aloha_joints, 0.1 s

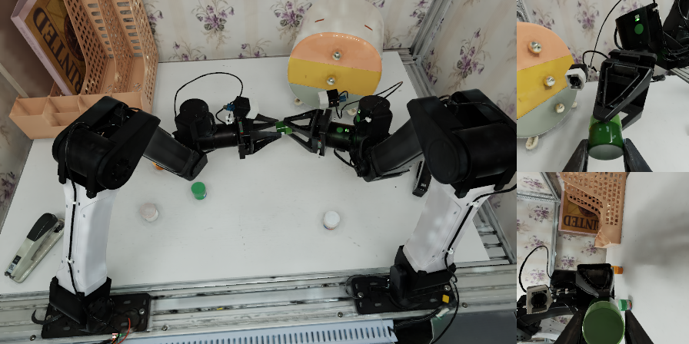R joints 7 108 33 61 -57 71, 358 -111 129, 41 90 -12, 9 -17 -98, 35. L joints -32 130 60 69 53 5, 356 -76 126, 9 -100 0, -99 -9 -10, 30. Camera -122 -8 718, 53 -3 -85, -7 -100 -1
[-0.562, 2.264, 1.051, 1.206, 0.932, 0.096, 0.33, 0.114, 1.877, 0.579, 1.071, -1.001, 1.243, 0.39]

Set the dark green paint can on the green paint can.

[-0.562, 2.264, 1.051, 1.206, 0.932, 0.096, 0.50, 0.114, 1.877, 0.579, 1.071, -1.001, 1.243, 0.34]
